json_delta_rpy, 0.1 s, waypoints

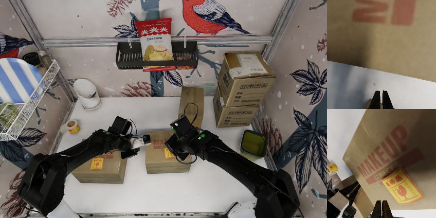R 283 -76 180, 38 42 -83, -56 -61 -56, 0. L 323 78 101, 24 -43 -87, -97 -16 -19, 0. Camera -116 -43 909, 65 -2 -76, -4 -100 -1

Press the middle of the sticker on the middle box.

{"right": {"position": {"x": -0.7, "y": -1.3, "z": -1.7}, "rotation": {"roll": -0.1, "pitch": -0.4, "yaw": 0.0}}, "left": {"position": {"x": -2.0, "y": -7.6, "z": 6.5}, "rotation": {"roll": -1.7, "pitch": -1.1, "yaw": -1.1}}}
